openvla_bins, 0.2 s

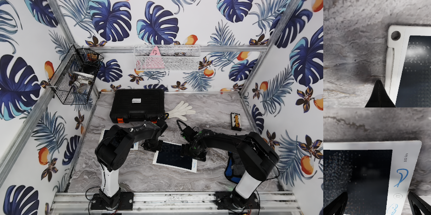R 169 289 897, -8 62 78, 97 21 -7, 92. L -47 260 929, 0 64 77, 98 16 -13, 0. Camera 897, -1 -63 -77

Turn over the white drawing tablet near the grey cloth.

128 128 128 128 128 128 254 137 128 127 128 131 126 0
